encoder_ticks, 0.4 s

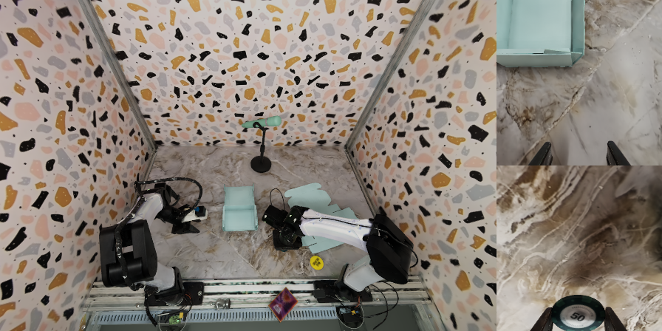R joints 54 90 55 -55 0 52, 149 -103 45, 1 -2 -100, 3 -100 2, 40. L joints 11 86 51 -64 36 102, 220 248 85, 1 -60 -80, -100 -3 2, 41. Camera -129 63 868, 65 -3 -76, -2 -100 2
2662,3076,2673,1419,2051,2641,40,2178,3028,2633,1319,2455,3206,41

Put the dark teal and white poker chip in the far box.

2661,3058,2739,1332,2051,2641,38,2178,3028,2633,1319,2455,3206,40
